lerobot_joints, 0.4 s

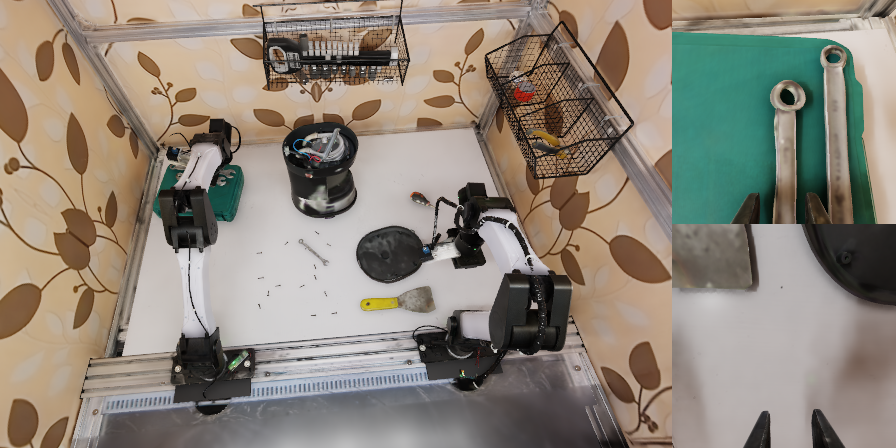R joints -8 73 50 -66 1 -100, 192 -327 89, 1 0 -100, 100 6 1, 24. L joints -4 143 129 -60 -37 -79, 547 377 78, 26 60 -75, 96 -21 16, 25. Camera -190 -1 956, 52 -2 -86, -8 -100 -2
{"right_j1.pos": -7.6, "right_j2.pos": 72.6, "right_j3.pos": 49.8, "right_j4.pos": -66.5, "right_j5.pos": 0.6, "right_j6.pos": -100.5, "right_grip.pos": 25, "left_j1.pos": -4.2, "left_j2.pos": 142.6, "left_j3.pos": 128.5, "left_j4.pos": -59.7, "left_j5.pos": -37.1, "left_j6.pos": -79.0, "left_grip.pos": 27}

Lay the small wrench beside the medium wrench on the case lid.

{"right_j1.pos": -7.6, "right_j2.pos": 72.6, "right_j3.pos": 49.8, "right_j4.pos": -66.5, "right_j5.pos": 0.6, "right_j6.pos": -100.5, "right_grip.pos": 26, "left_j1.pos": -6.6, "left_j2.pos": 132.4, "left_j3.pos": 121.2, "left_j4.pos": -62.5, "left_j5.pos": -36.4, "left_j6.pos": -78.0, "left_grip.pos": 37}
